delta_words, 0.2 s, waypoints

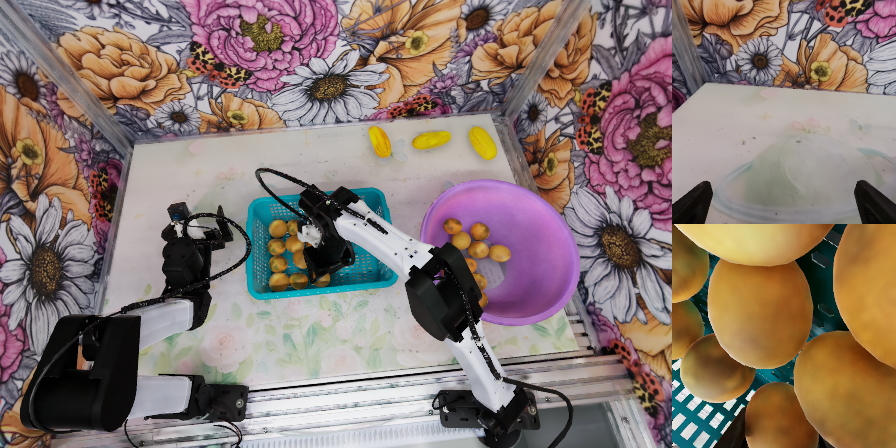R -48 784 230, -27 90 -34, 78 41 47, 43. L -328 706 354, -20 23 95, 98 -1 21, 93. Camera 822, -1 91 42, 100 1 0

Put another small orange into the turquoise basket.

R tipaway 0 open 15 L right 0
